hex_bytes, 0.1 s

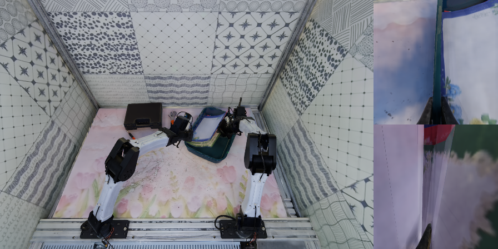R 168 822 600, -63 71 33, 62 71 -34, 14. L 15 826 587, 42 71 57, 89 -20 -41, 8. Camera 890, 0 78 62, 100 0 0

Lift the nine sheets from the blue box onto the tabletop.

8038027FE800800800E50800800800800800800F6E
